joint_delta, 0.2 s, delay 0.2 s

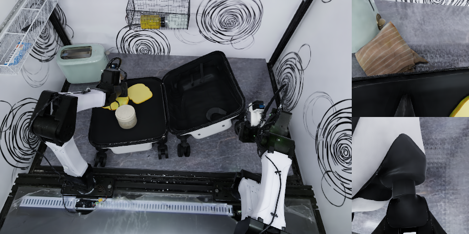R joints -19 40 40 -53 -24 -13, 209 -304 180, 65 21 -73, 11 -98 -18, 43. L joints -13 102 55 5 -13 -11, 459 241 93, 75 6 -66, 8 -100 -1, 0. Camera -176 -43 894, 51 0 -86, 3 -100 2

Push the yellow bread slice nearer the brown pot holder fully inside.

R364576531477411349493 L460530539489501499501
